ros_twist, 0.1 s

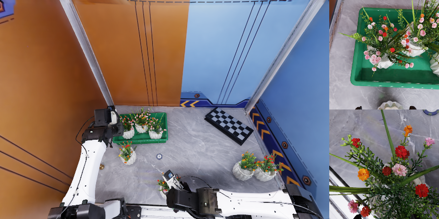R 88 59 129, 39 45 -80, 66 -74 -10, 46. L 346 355 258, 65 9 -75, 14 -99 1, 43. Camera -65 74 852, 68 4 -73, 4 -100 -1

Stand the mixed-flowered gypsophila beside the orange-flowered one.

right_twist: {linear: {x: -0.002, y: 0.004, z: 0.003}, angular: {x: 0.00, y: 0.00, z: 0.00}}
right_gripper: {position: 0.046}
left_twist: {linear: {x: 0.000, y: 0.000, z: 0.000}, angular: {x: 0.00, y: 0.00, z: 0.00}}
left_gripper: {position: 0.044}
